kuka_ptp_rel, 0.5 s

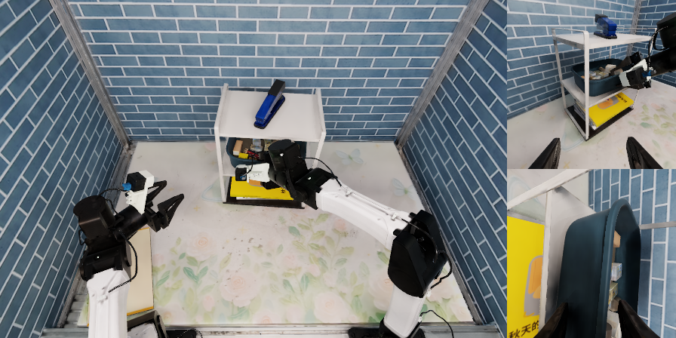R joints 41 106 89 -15 12 -70, 441 21 231, 77 38 -52, 55 3 84, 48. L joints 21 50 37 2 61 8, 292 260 292, 76 -64 -10, -65 -76 1, 62. Camera -127 63 890, 64 -2 -77, -1 -100 1

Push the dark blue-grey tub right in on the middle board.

R: PTP_REL {A1 -0.02, A2 0.12, A3 0.02, A4 0.11, A5 0.22, A6 0.16}
R: GRIP(47.9)
L: GRIP(62.5)
